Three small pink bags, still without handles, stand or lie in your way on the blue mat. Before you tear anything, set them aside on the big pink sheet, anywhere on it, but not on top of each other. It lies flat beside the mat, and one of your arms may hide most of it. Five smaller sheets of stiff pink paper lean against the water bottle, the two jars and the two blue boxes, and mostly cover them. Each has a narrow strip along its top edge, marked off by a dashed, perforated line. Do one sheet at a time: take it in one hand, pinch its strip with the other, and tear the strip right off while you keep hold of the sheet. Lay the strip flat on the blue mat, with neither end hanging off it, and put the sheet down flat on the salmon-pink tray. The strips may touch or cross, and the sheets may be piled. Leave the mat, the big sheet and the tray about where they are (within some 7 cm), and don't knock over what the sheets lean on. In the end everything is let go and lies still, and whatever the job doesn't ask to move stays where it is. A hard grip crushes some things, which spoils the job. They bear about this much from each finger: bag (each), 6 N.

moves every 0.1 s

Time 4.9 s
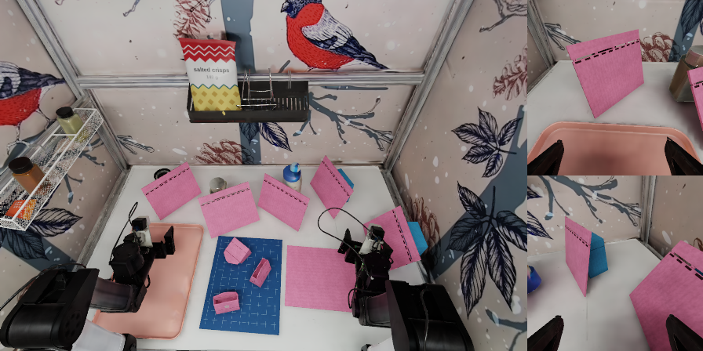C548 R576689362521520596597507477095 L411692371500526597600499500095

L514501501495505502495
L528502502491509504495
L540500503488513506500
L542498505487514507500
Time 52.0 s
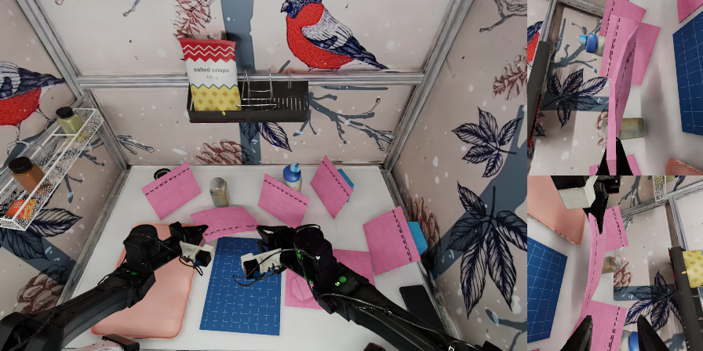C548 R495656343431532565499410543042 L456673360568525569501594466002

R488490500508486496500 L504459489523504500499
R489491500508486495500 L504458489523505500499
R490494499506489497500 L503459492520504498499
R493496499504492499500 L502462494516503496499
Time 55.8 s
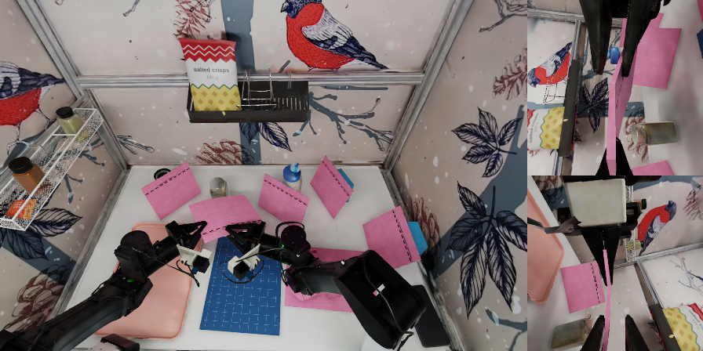C548 R473662350407493535514402517011 L458663357571510570499599487002

R499505501497501500480
R499503500
R500502500
hold
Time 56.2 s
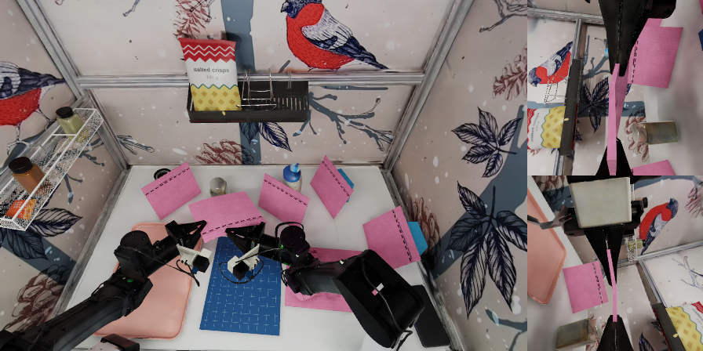C548 R473663350407494536514403519002 L458663357570510570499599487002

R502501499500504499498 L499501500
R503501498500507499498 L498501501
R506501497500510498498 L497501503
R509499496500512498498 L495499504
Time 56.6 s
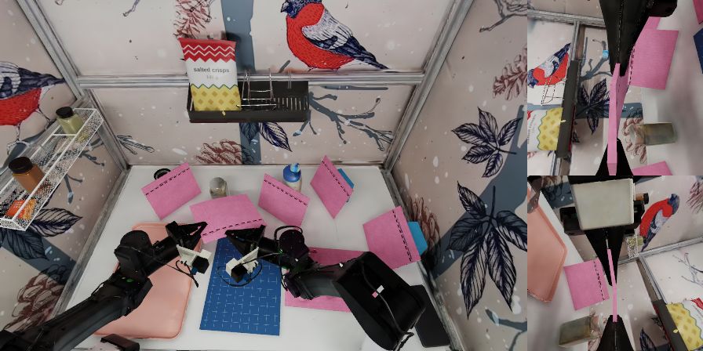C548 R472664349408494539514403519002 L458664357571511569499599485002

R512497495501510498498 L493498507
R514497496501508498498 L489496510
R514496498502506498498 L487496513502496500499
R514494497502504499498 L483494516503494500499
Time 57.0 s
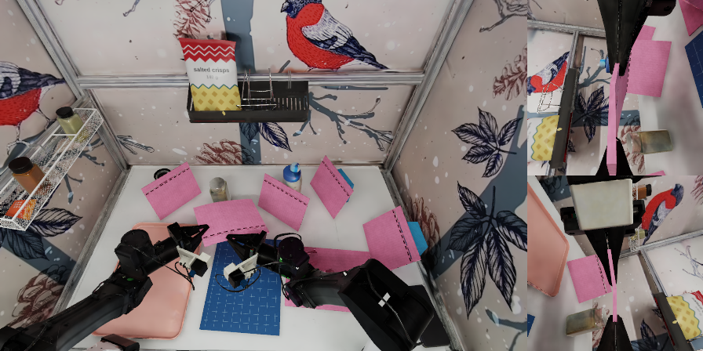C548 R473665346411497546514403521002 L459665355576512563498599484002

R515493496503503499498 L480493519503492500499
R517493495503502500498 L477493520503491500499
R518494496503502499498 L475491522504490500499
R512496498503501499498 L488490513504495500499
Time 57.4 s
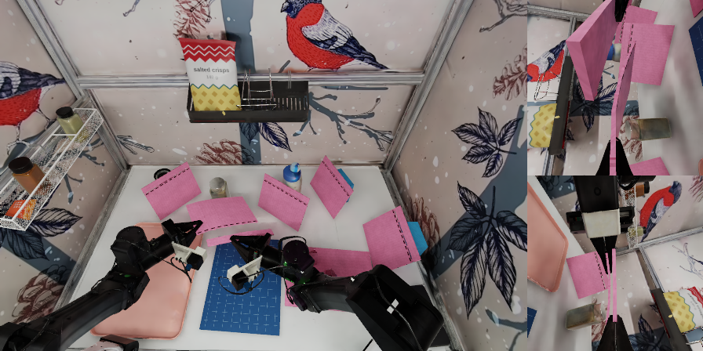C548 R477664345412496548515403520002 L454666360572513569499598482002

R508496498503500499498 L495489507505498500499
R506497499503499499498 L498489505505499499499
R506497499503499499498 L498489505505499499499
R506497499503499499498 L498489505504499499499
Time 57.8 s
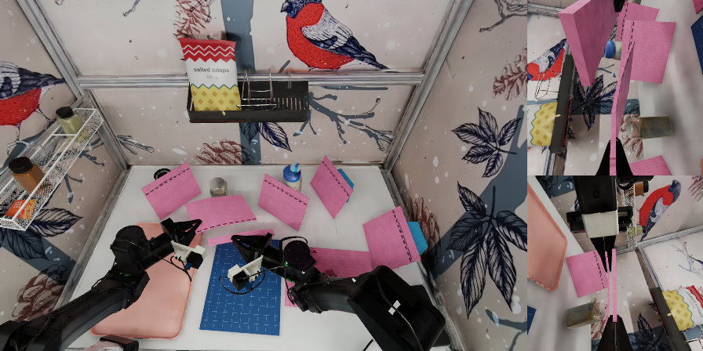C548 R477663345413496549515403520002 L453666360571513569499599483002

R505497498503499499498 L498490504504499499499
R504497497503498499498 L498491504503499499499
R502497497 L499493503
R500499498 L499496502
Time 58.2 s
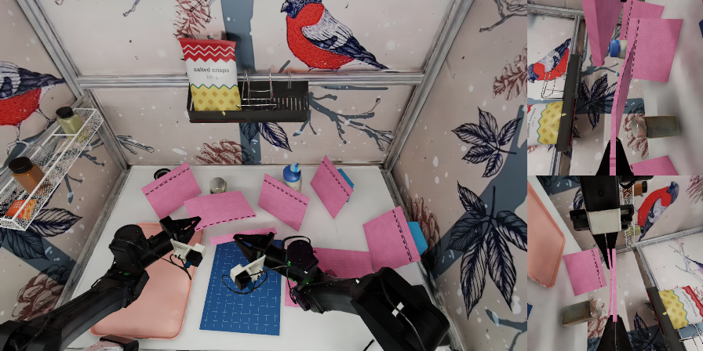C548 R479662345413495548515403517002 L453663361571510570499599486002

R499501498
R499501499
hold
hold
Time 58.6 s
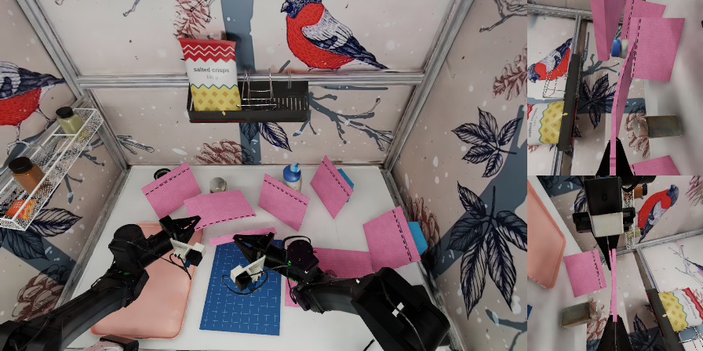C548 R479662345412495547514402517002 L453663361571510570500599487002

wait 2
R500515504492504498498 L496502493496493500499
R499529508485508496498 L492504486493486500499
R499541512478511494498 L488505480490480500499
R499550515474513493498 L485514476486477500499
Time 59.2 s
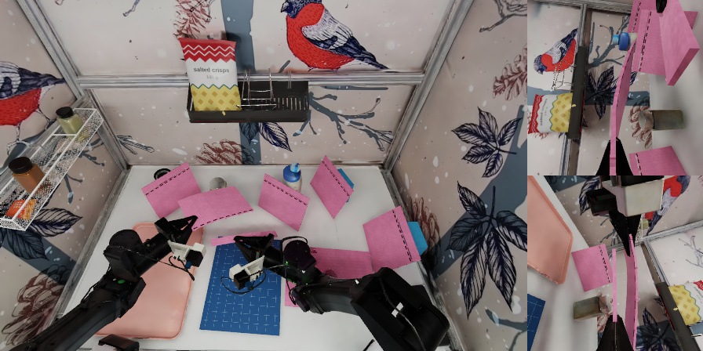C548 R479668346415503552513404526002 L452657357563508577503599488002

R498555518472514493498 L480528479481473501499
R497556520471515494498 L476536480478471501499
R495550522472515495498 L474539481478469502499
R495546523473515497498 L471538481479468503499
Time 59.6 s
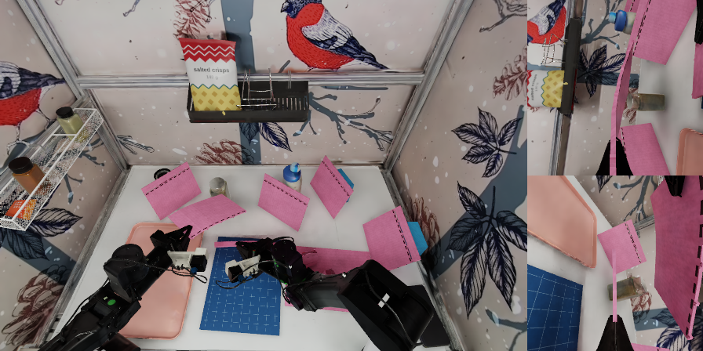C548 R478683351422523559511413549002 L449660350545518587509596475002

R495543522473516496498 L468534481482468504499
R495542520473516495498 L465527481485467505499
R495540519473516493498 L464519481489466505499
R496541518473516492498 L463514481491466506499
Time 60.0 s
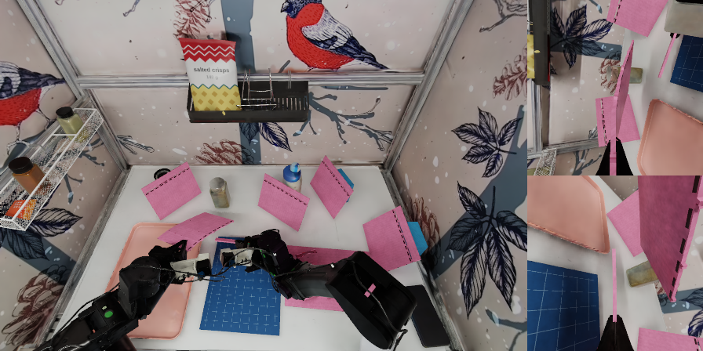C548 R476692358432540561516426566002 L444667344521533592513592464002

R498548515474515492498 L460516482494465507499
R500555510476513492498 L458516482496465509499
R501553505481510493498 L458520483498466511499
R502545502487507495498 L458519485500467513499
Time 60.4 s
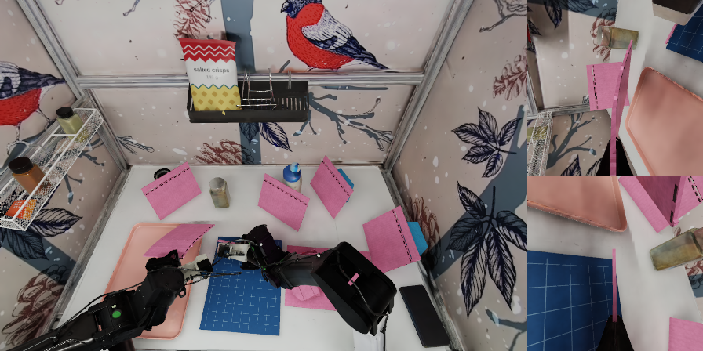C548 R476705361442557558519440578002 L436672339491539591517591462002

R500531502492505497498 L457519489503469514499
R498521503496504499498 L458518491504471514499
R496515504498503500498 L461521494505473515499
R496511504 L464522497506475515499
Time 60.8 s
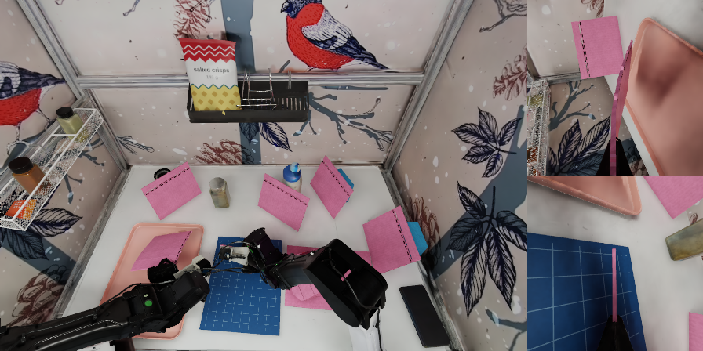C548 R477711361445562557519443580002 L427682338461538584512593464002

R495507504 L470526499507481512499
R494504504 L476528499507486509499
R494503504 L484531497507492505499
R494503504 L488534496505496505499
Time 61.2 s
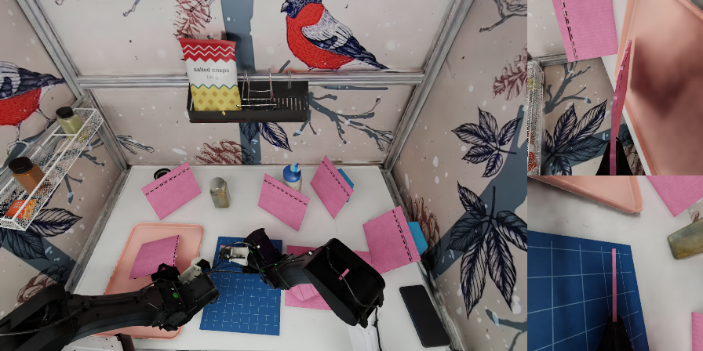C548 R477712361445562557520444580002 L422693339447533578510594468002

R495502503500501502518 L490529496505498503499
R496500502500501502518 L492522497505499502499
R498498501500500501514 L493514498505499502499
R499497500 L493510497504499504499
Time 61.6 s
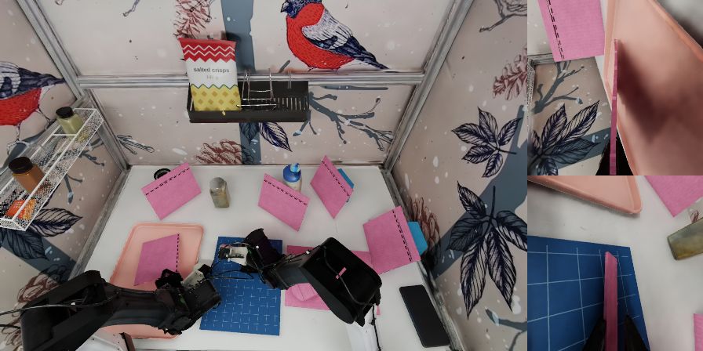C548 R476713362445561557521444580019 L422702339447532578513595470002

R500488494 L491506496503499505525
R502480487 L490504495502500506525
R506470485 L489501494501500506517
R512463485 L489500494500500507500
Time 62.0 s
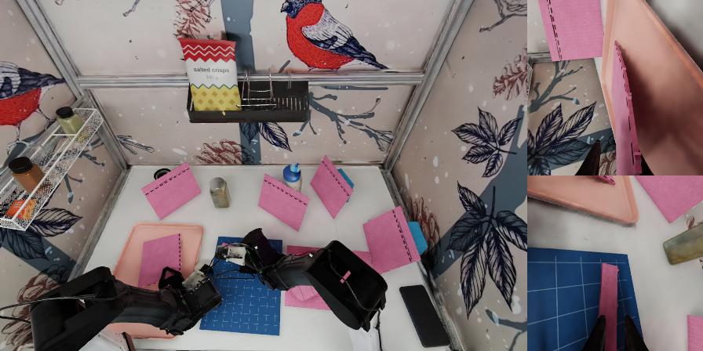C548 R475707360444559558522443579019 L423704340448532579516595472026

R517464487 L489504493494500507500
R520471486498501497500 L488508492488500505500
R523477486496501496500 L489513491482501504500
R524478486496501495500 L491515491478502502500
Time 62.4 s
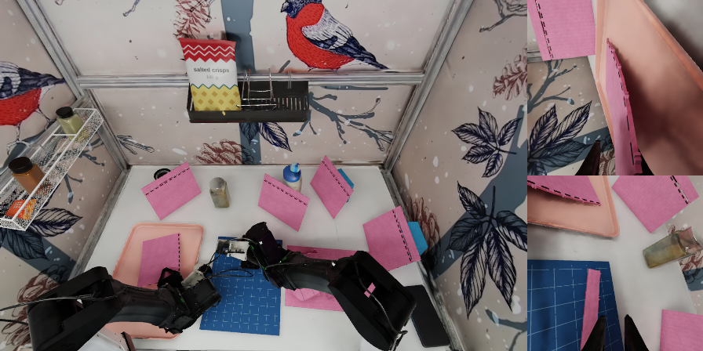C548 R478694358443557559523442578019 L422706339447538576517592466026

R520488488496500496500 L494516491477503500500
R516497491496500496500 L495517491476503500500
R513505494496500496500 L500513477476503500500
R511507495497500496500 L505508463477504500500
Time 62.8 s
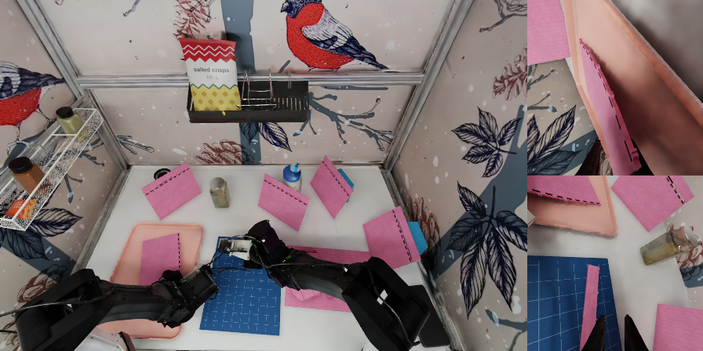C548 R480691356444558559523442579019 L422709339449552569521585452026

R510504496498500497500 L506499453480503501500
R509503496498500498500 L502493448483501502500
R508502496 L492480456490498506500
R505500496 L484469464497496508500
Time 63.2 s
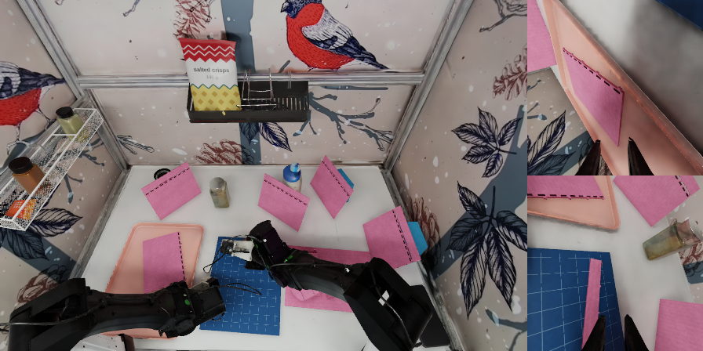C548 R482692356445560558522444580019 L430707328457564564523576440026

R502499498 L478461480502495505500
L475458492504495500500
L472465505504496493516
L473473513502497489516
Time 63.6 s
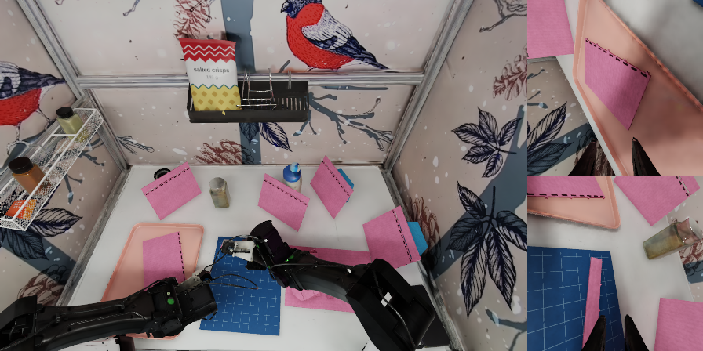C548 R482692355445561558522444580019 L427694327461564566538576448037

L477485517500500488509
L483496516497504487500
L488505516495507486500
L492507518495509483500
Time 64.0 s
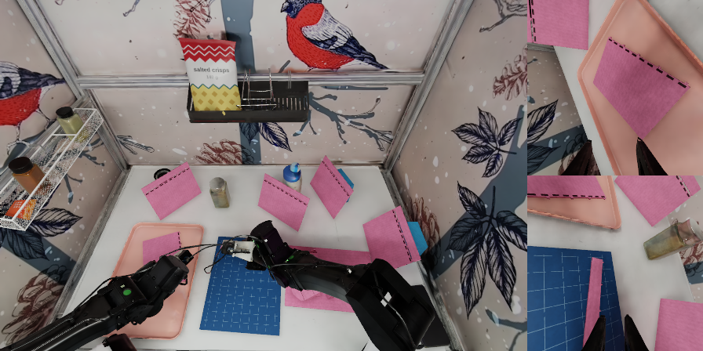C548 R482692355445561557521444580019 L419689334470569565557568454042

L497508520496510481500
L501508521497512479500
L503508522498513477500
L503507524499513476500
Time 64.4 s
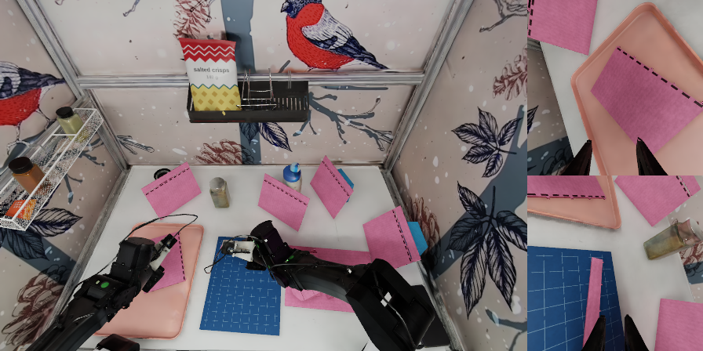C548 R482692355445561557521444580019 L413688342485575565572553455042

L504506526501514474500
L505504529503515473500
L504499532505515473500
L504493536509515473500
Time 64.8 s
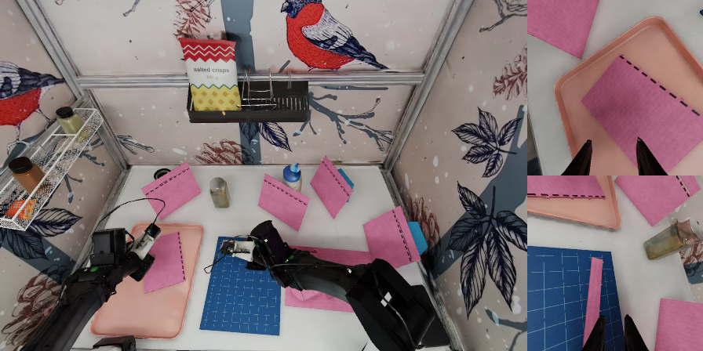C548 R482692355445561557521444580019 L408693350506578563583531454042

L501486540512515473500
L499486540512514472500
L496486539512513472500
L495485538512513472500
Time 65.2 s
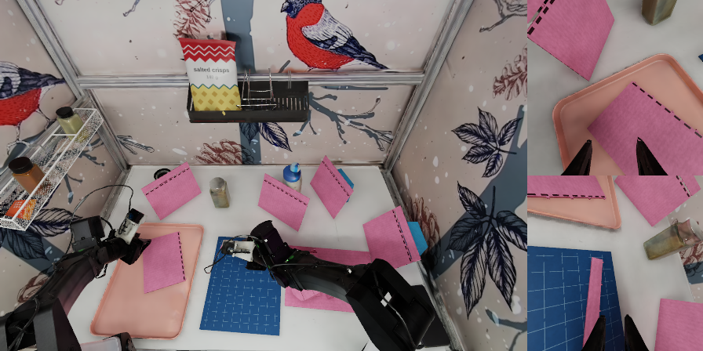C548 R482692355445561557521444580019 L403692362526570566588512453042

L494485535511512473500
L493485534510511472500
L494486529509510473500
L496488524508509475500
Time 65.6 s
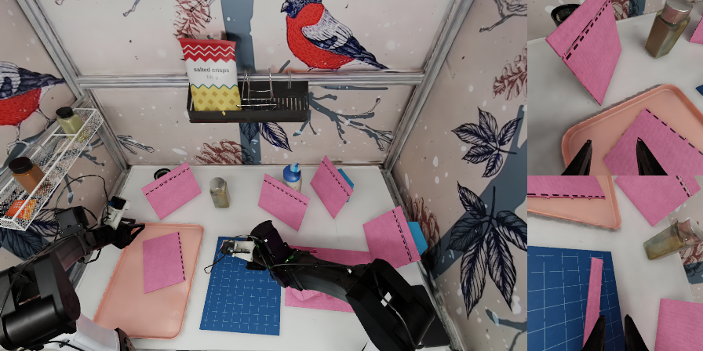C548 R482692355445561557521444580019 L395690376547555570586491449042

L499489517506508478500
L505491509504507484500
L505492506503507486500
L504494505503506487500
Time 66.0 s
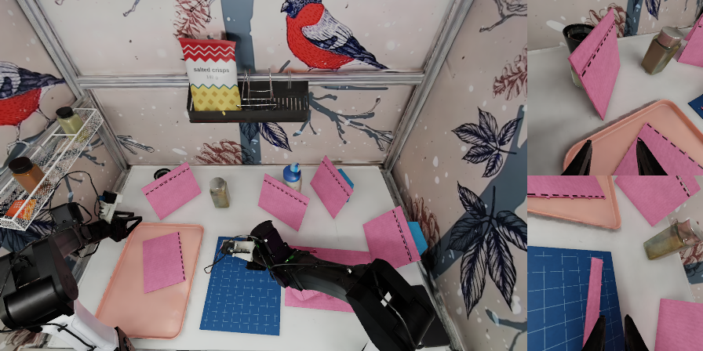C548 R482692355445561557521444580019 L393688381556545570582482446042

L502496505502505487500
L502498503501504488500
L503497502501504489500
L502497503501504490500
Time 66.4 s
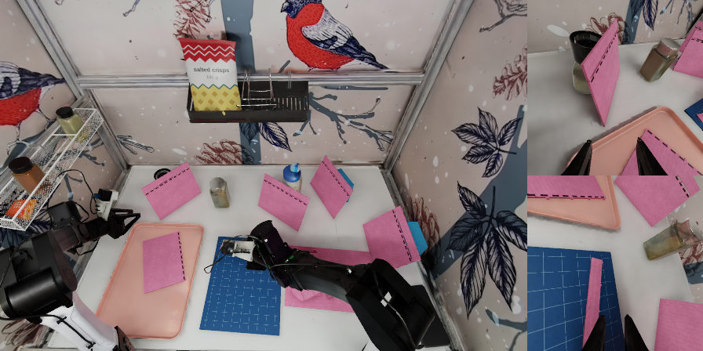C548 R482692355445561557522444580019 L391688383560539570580475445042

L502498503501504490500
L502498503501504491500
L504499500501504492500
L506499498501504494500
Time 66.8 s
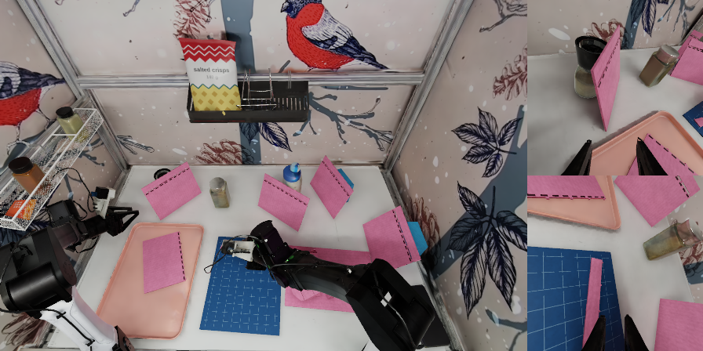C548 R482692355445561557522444580019 L389687385562536570578472445042

L507499496501504495500
L507500496500503496500
L506500496500503496500
L506500496500503496500
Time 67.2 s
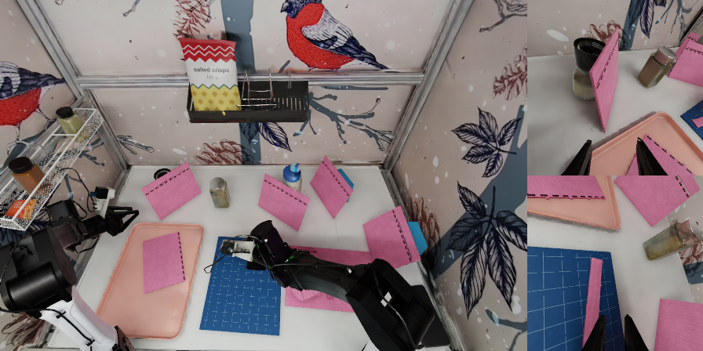C548 R482692355445561557522444580019 L390687385563535569577471444042

L506501496500503497500
L504502497499502497500
L503502497
L502501498
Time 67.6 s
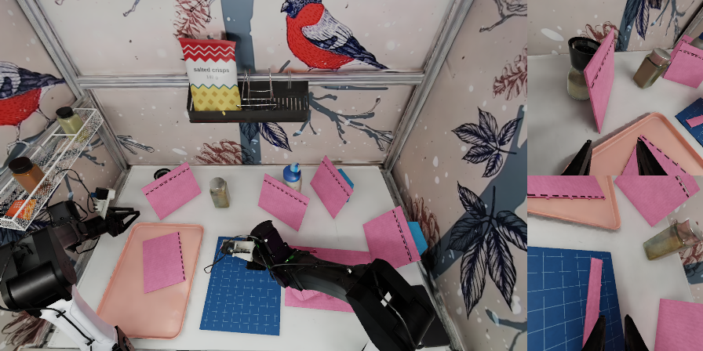C548 R482692355445561557522444580019 L391687385566533568575468443042

hold
hold
hold
hold
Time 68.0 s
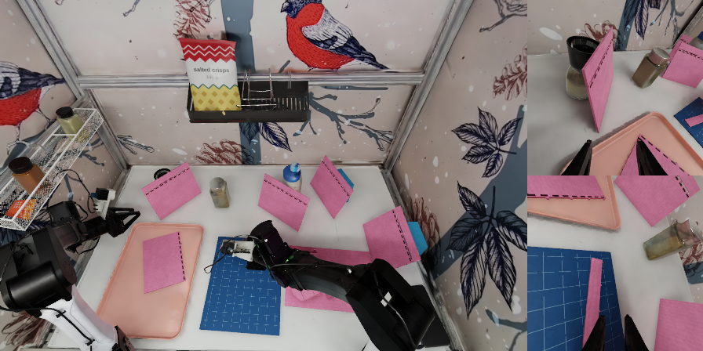C548 R482692355445561557522444580019 L391687384566533568575468442042

L497506513
L494512525
L500516536
L507517539501499501500
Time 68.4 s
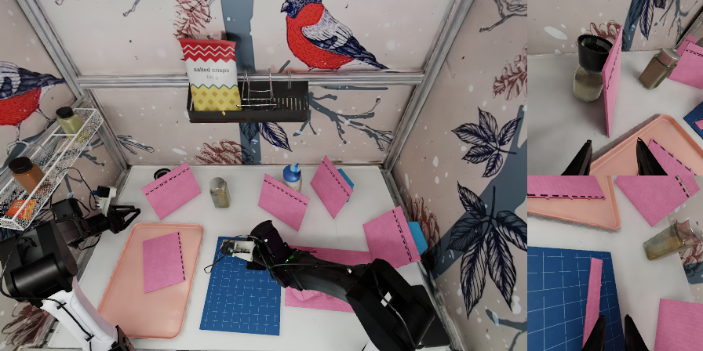C548 R482692355445561557522444580019 L389690389566533568575467443042

L518514537
L519511536501498503500
L514508532501497503500
L510505528502496503500
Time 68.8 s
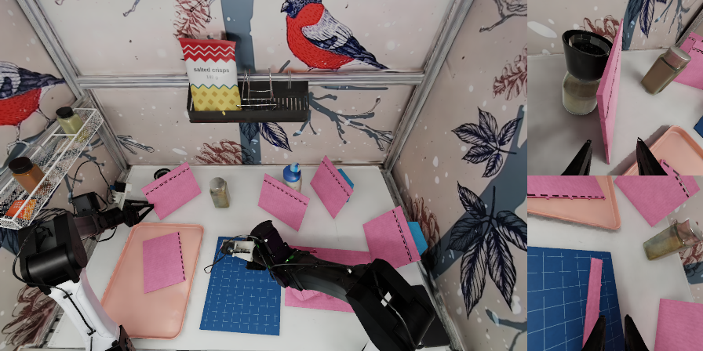C548 R482692355445561557522444580019 L397695399568533565573467440042

L506504522501496502500
L504504518501496502500
L503503515501496502500
L502502513501496502500
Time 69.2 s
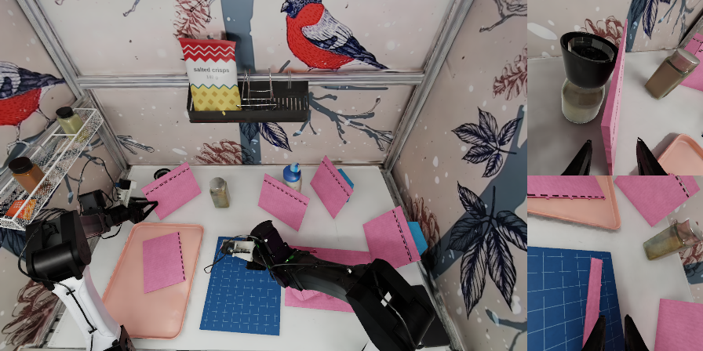C548 R482692355445561557522444580019 L399697402567532566574468441042

L501501511501497502500
L501502509500497502500
L500502507500497502500
L500502507500497502500
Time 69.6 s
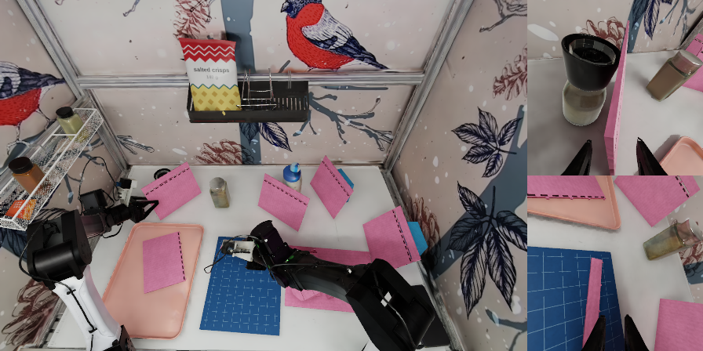C548 R482692355445561557522444580019 L399697403567532567574468441042

L501501507500498502460
L501501506500498502460
L501501505500498501481
L499502504
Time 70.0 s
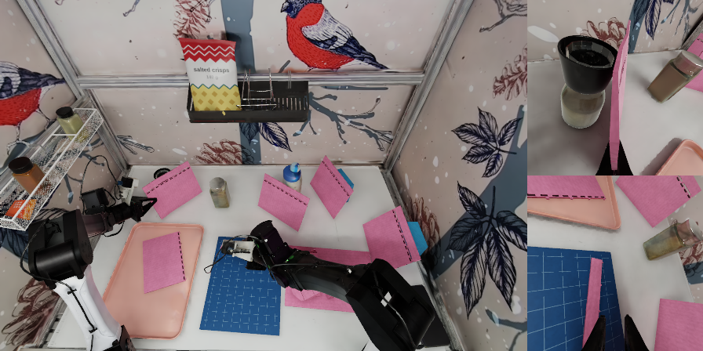C548 R482692355445561557522444580019 L400696404566533568575469442002

L498502502
L498502501
L499496498
L499490496
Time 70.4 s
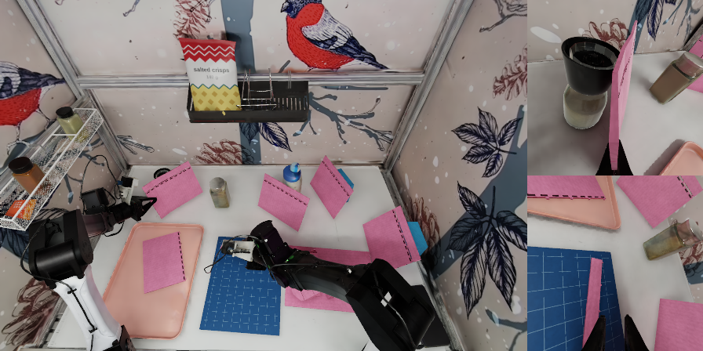C548 R482692355445561557522444580019 L399696405565533568576469443002

L497477492
L496464489
L496451486501501501499
L493441485504501502499
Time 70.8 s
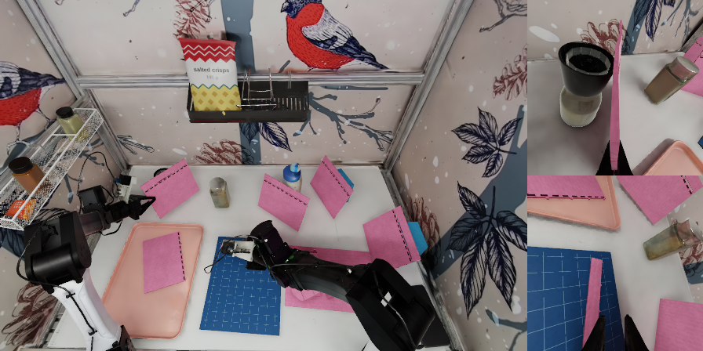C548 R482692355445561557522444580019 L399691403565535568576467444002

L495445476510504505499
L501455466515508507499
L510472457519512509499
L517487452521514509499
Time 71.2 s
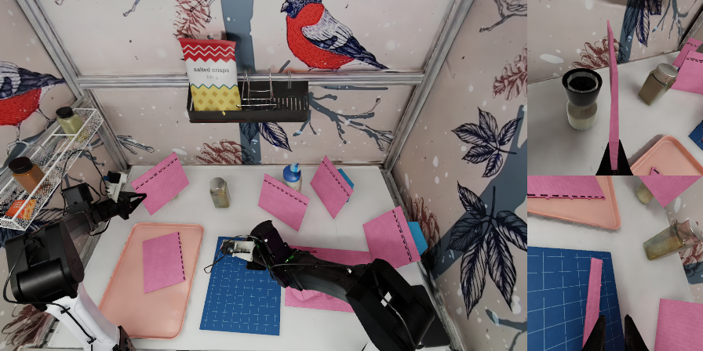C548 R482692355445561557522444580019 L398681395565532569576479439002

L520496453524516510499
L520495456528516512499
L520490459531516514499
L521486461532516515499
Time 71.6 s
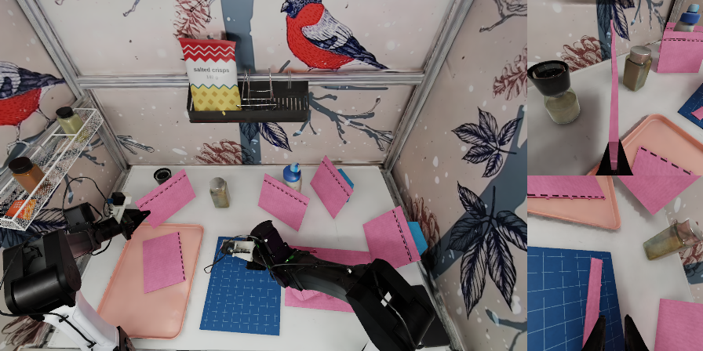C548 R482692355445561557522444580019 L403686382570526567569497428002

L523483462533515516499
L524483463532515516499
L527482463531513517499
L529480465530512518499
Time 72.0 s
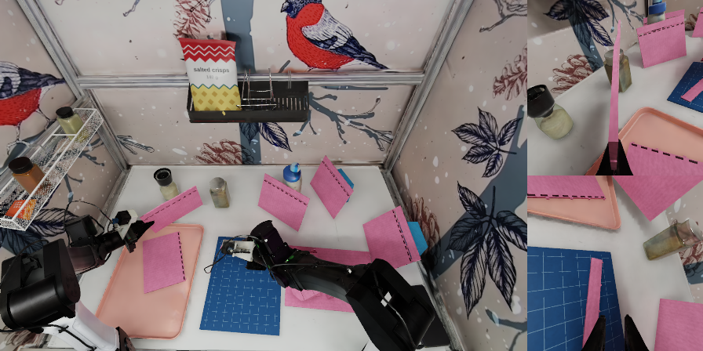C548 R482692355445561557522444580019 L409685372573520565560525424002

R503487496506496499522 L534477467530510519499
R507474492512492498522 L537475470529509520499
R509461488517489498512 L540474474527507520499
R509451488520487499500 L538474479526504520499
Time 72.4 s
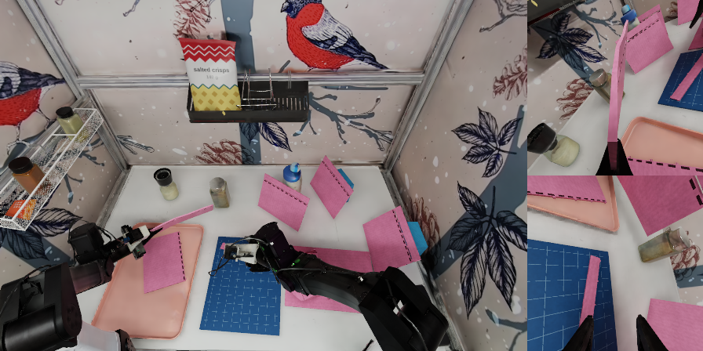C548 R485686353443556560515436575041 L421679364575517564547554430002

R508451488521486499500 L537476483525502520499
R509456487520486497500 L536479486524501520499
R508459486519485497500 L535482490523500519499
R508459486519485496500 L534483492522499519499
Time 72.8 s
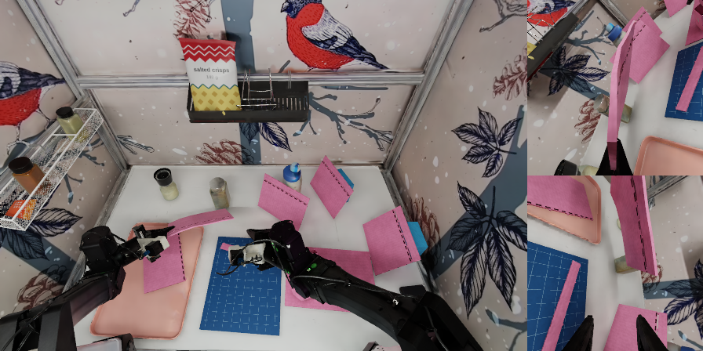C548 R488671350436543563506421561041 L434672359575515564532577445002

R509461484519484496500 L534485494522498518499
R509464482518484495500 L533486495522497518499
R509469482517485494500 L530489496521496517499
R507474483514486494500 L524490498519496516499
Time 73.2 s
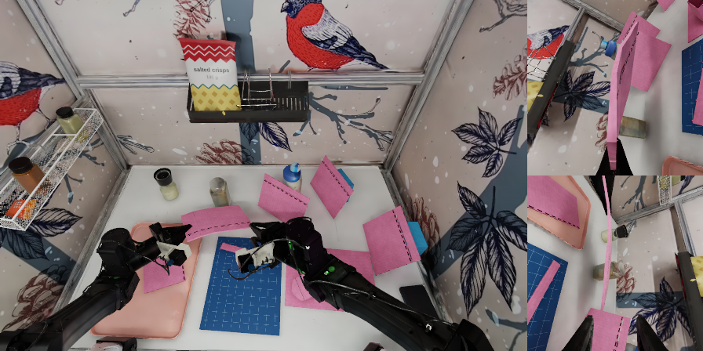C548 R491657346429532562497410543041 L448667357575513565517591463002

R505479485512488495500 L517491500517496514499
R502488488507491496500 L507493501512495510499
R500493492504494497500 L506492501511496508499
R499496494501496498500 L507490500510497507499
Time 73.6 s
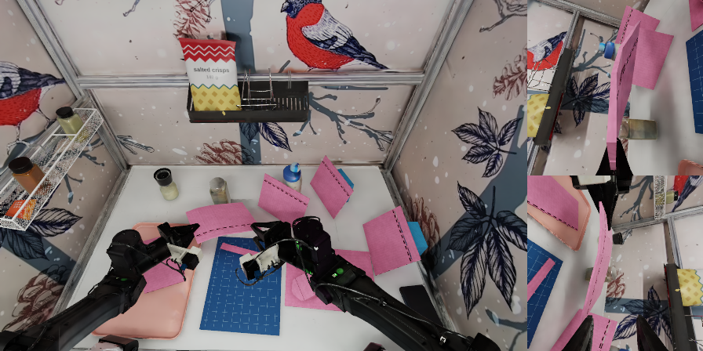C548 R492654344426530560491407536041 L452667357572513568509596472002

R499496496 L509489498510499506499
R499495497 L508487499510499505499
R499494497 L506486500510499504499
R499493498 L507485500510500504499
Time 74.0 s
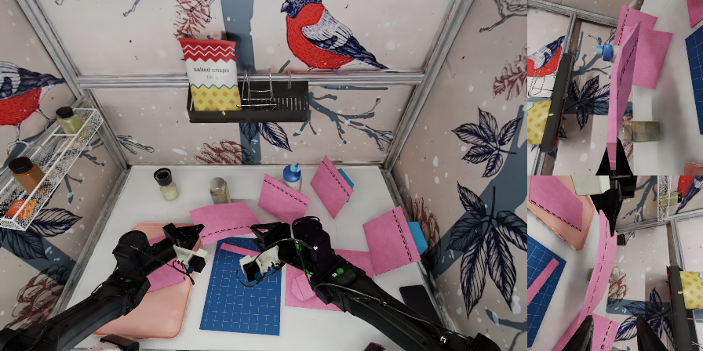C548 R492655343425532558489407536041 L456667357571514569503597477002

R499493499 L507484500510500504499
R500494499 L508483500510500504499
R500497500 L505485500508500502499
L502487500507500501499
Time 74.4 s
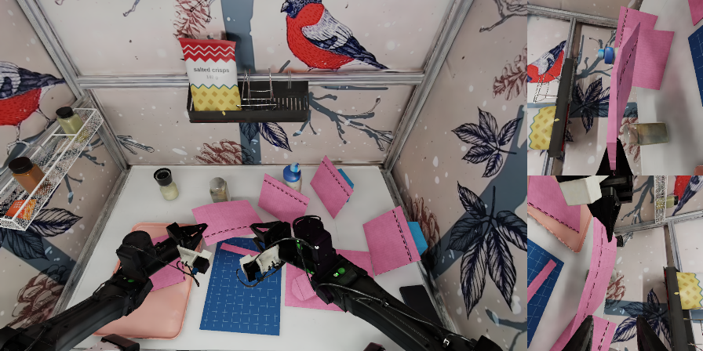C548 R492653343424531558489407536041 L458666357571513569500598482002

L500488500506500500499
L500488500505500500499
L500489499505501500499
L500489499504501500499
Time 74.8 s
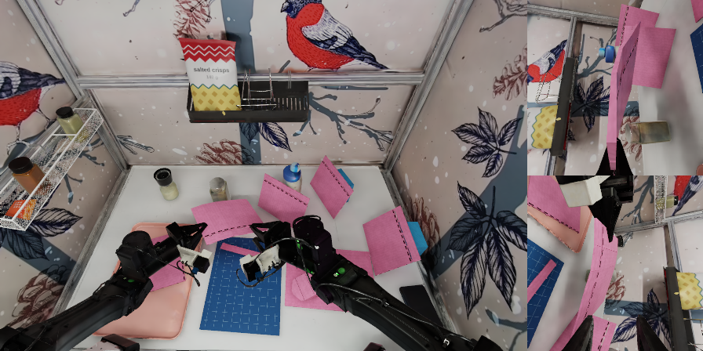C548 R492653343424531558489407536041 L458666357570513570499599483002

L501489499504501500499
L500490499503501500499
L500492499
L500497499
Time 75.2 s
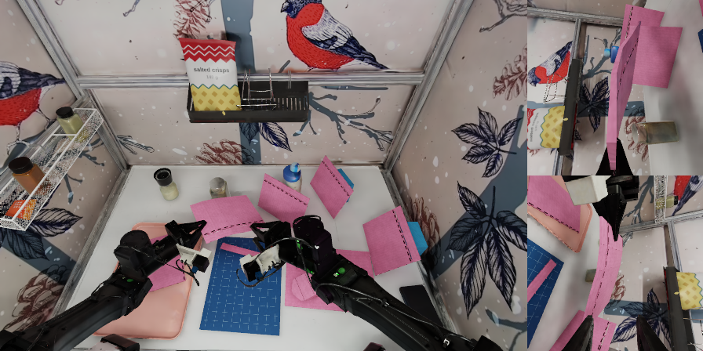C548 R492653343424531558489407536041 L458662357570510570499599487002

hold
L501503499
L501503499
L501503499
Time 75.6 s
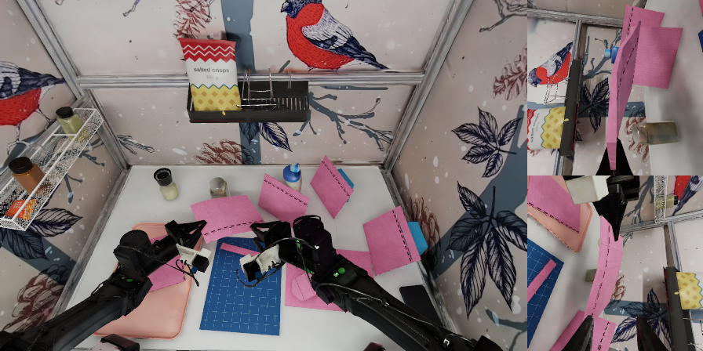C548 R492653343424531558489407536041 L458662357571510570499599487002

L500502499
hold
hold
hold
